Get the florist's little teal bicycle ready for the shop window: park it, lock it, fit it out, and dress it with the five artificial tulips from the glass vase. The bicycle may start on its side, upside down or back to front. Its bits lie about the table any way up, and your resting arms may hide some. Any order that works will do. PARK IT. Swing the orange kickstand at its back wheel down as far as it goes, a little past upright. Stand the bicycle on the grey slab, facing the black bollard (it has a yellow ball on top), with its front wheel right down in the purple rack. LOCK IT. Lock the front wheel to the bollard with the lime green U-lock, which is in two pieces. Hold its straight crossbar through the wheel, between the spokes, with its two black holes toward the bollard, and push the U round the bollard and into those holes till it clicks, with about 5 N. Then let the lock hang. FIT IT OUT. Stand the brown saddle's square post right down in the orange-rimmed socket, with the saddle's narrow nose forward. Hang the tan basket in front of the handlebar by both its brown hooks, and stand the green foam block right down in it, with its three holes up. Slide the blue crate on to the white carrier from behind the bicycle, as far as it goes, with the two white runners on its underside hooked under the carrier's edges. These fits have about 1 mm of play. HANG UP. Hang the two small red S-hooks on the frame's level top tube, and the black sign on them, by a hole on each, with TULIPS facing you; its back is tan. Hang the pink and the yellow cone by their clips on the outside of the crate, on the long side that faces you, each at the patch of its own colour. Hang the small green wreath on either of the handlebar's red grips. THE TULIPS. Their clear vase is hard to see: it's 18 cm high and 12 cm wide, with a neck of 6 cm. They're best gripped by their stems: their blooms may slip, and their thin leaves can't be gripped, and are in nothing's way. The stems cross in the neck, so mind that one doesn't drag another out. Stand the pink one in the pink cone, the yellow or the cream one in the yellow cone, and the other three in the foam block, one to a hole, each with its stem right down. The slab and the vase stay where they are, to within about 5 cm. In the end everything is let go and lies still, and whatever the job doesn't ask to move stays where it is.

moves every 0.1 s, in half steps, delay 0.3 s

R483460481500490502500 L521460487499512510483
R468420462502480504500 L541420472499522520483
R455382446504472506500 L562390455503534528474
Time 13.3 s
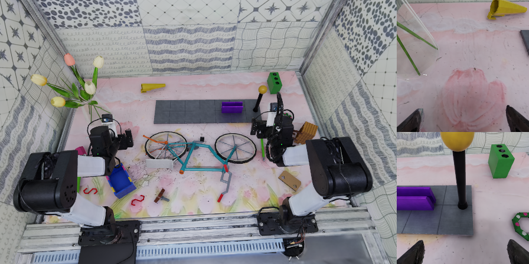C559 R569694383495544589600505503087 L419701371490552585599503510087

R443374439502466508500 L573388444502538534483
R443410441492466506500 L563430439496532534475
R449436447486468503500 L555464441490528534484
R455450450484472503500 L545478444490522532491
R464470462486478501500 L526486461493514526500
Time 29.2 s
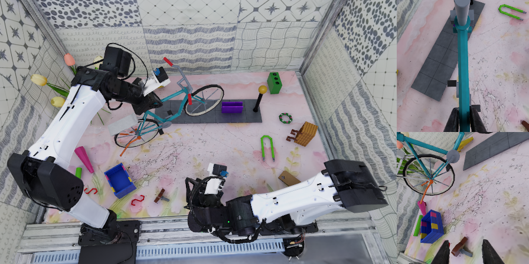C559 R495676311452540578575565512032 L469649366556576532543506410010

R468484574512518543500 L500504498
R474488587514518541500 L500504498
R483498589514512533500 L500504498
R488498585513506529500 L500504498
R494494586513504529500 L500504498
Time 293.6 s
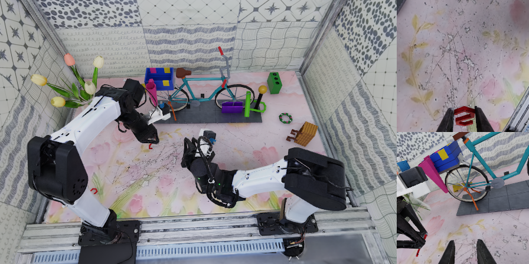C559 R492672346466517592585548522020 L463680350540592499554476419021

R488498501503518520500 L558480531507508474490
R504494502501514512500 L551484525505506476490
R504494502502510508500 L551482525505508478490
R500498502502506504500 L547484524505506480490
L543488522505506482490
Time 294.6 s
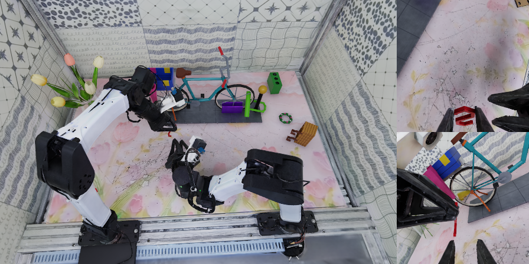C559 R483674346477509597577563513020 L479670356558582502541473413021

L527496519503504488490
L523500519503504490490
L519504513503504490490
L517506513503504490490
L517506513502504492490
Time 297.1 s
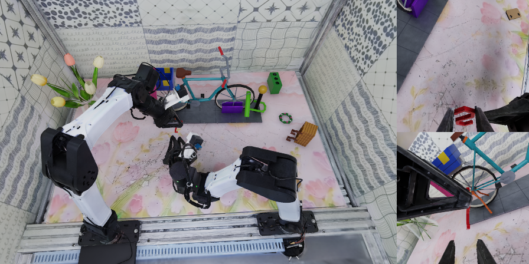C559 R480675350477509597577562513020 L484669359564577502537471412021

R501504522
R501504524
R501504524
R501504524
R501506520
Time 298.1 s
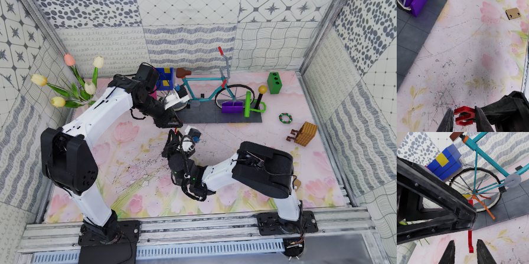C559 R479675356477508597577562513020 L484669359564577502537471412021

R505504510
R506504508
R502504504
hold
hold
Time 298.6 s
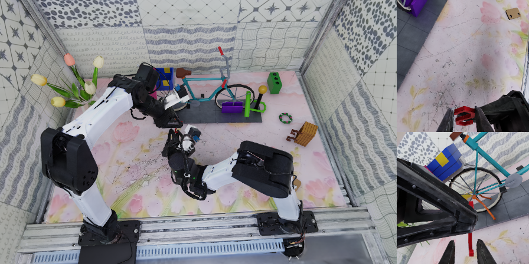C559 R479675357477508597577562513020 L484669359564577502537471412021

hold
R500500500500500500481
R500498500500500500481
R500498500500500500494
hold
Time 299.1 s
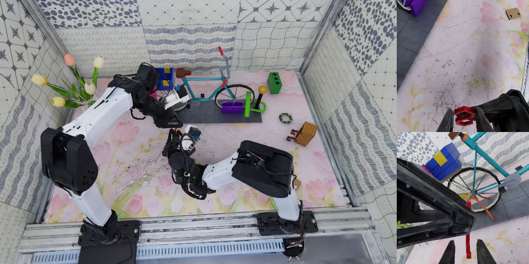C559 R479676358477509597578561513013 L484669359564577502537471412021

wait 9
L500500500500500500517
L500500500500500500517
L500500500500500500515
hold
hold
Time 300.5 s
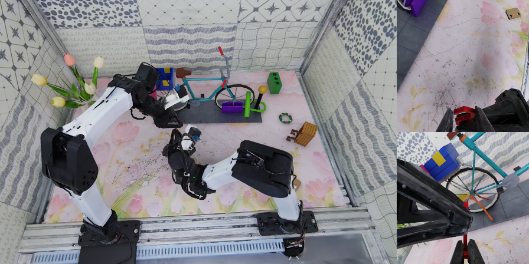C559 R479676358478509597578561512003 L484669359564577502537471412029

hold
L494492500
L488486499
L482476497
L476468497
L462452496
L452438492
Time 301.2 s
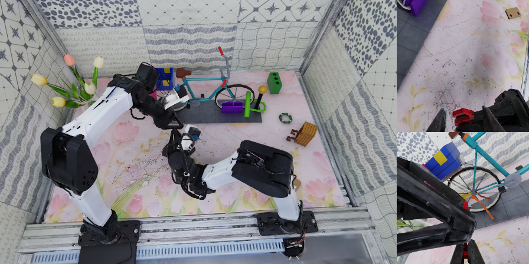C559 R479676358477509597578561513003 L484668359564577502537471412036

L463450488
L479468483
L495486478496504498500
L501486480496504498500
L503486484
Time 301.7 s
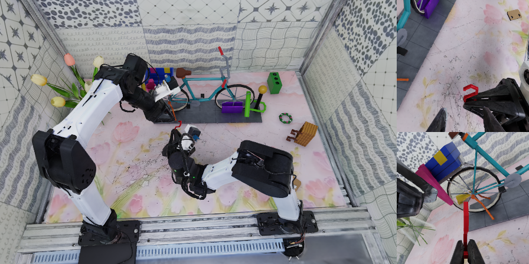C559 R479676358477509597578561513003 L477661361563578504539474412036

L503486488
L502484492
L504484494
L504486496
L502490496
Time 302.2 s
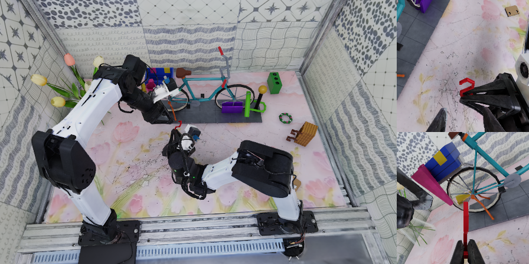C559 R479676358477509597578561513003 L476661360562578502538471412036

L500492498
L500492500
L500496500
hold
hold
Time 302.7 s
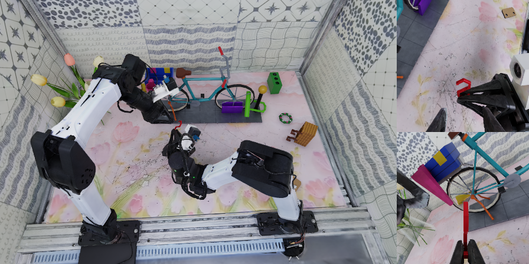C559 R479676358477509597578561513003 L476660359563577501537471412036

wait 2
R517496525505506490498 L488492497506490496500
R536490548507512482498 L476482495512480493500
R541486556509514478498 L474480493512476491500
R545480564509514476498 L470476498514472491500
R541474564509514474498 L470480506515468489500
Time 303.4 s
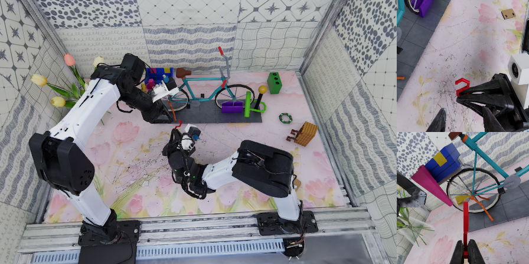C559 R480675359478509597580559512003 L476659358564577503538472412036

R533474556509512476498 L474492507510470491500
R533468560509512476498 L470490508512468491500
R535468564509512474498 L469484510515466489500
R529470558509510476498 L469490512512468491500
R531470562507512474498 L465486512512466491500
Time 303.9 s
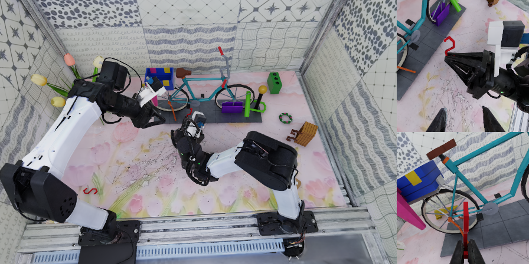C559 R490674372492508599590544504003 L470652354567571521549479416036

R531472564507512472498 L463484516514464491500
R525476557505510476498 L465492514512466495500
R531484564503512472498 L463488514514464493500
R533490566502514468498 L459486516514462493500
R525496559502510470498 L461492518512464493500
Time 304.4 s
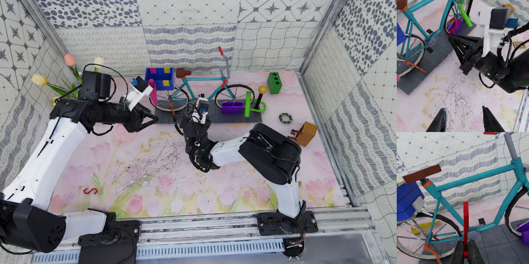C559 R499668384504504600596529495003 L465647352568562539561482423036

R527504563498512468498 L459486520512462493500
R525514561496512466498 L459486520514462493500
R521514561496510468498 L459490520512462493500
R510518543495506476498 L455486518514460493500
R497524524495500484498 L455484520514460491500
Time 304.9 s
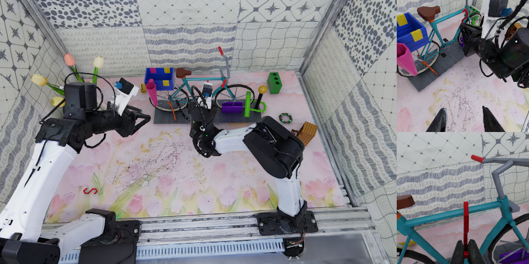C559 R508662395516500599598515484003 L460642350564554555572485432036

R487528511495496490498 L455486520512462493500
R484528509496496492498 L465492522508470494500
R484528509496496494498 L469496524506472494500
R482526509496496496498 L471502525506474496500
R486522505 L469502520506474496500
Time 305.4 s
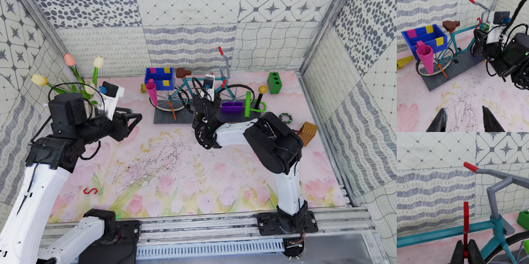C559 R513661401522498598597505478003 L455637348556545570582486444036

R490510503 L469496520508474496500
R494502500 L469494520508474496500
R496500500 L469496520508474494500
L473502523506478496500
L477504523504482498500
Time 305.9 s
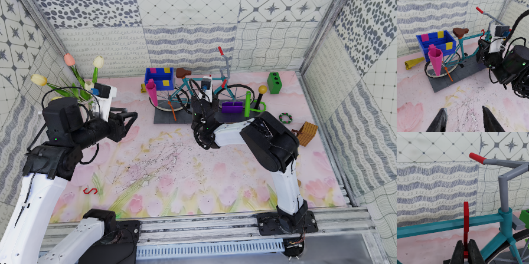C559 R512664402521500598598502479003 L452635347551540576586486451036

L481506525502486500500
L483508523500486500500
L485508523500488500500
L485508523500488500500
L487508519500490500500
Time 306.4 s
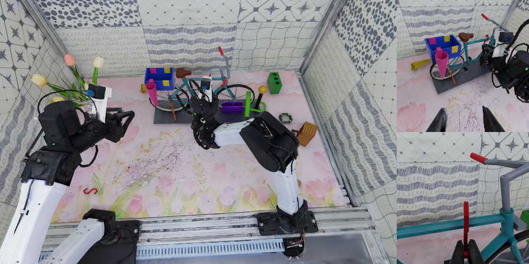C559 R511664402520500598598502480003 L450634347547537580588485455036

L491508514500494500500
L496506508
L498502504
hold
hold
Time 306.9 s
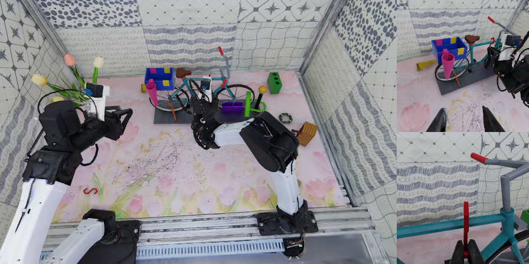C559 R511664402520500598598502480003 L448634349543536583590486459036

L502498498
L502498496
L502498498
L502498498
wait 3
R500500502
hold
R502502504
R502504504
R502506506
R504506508
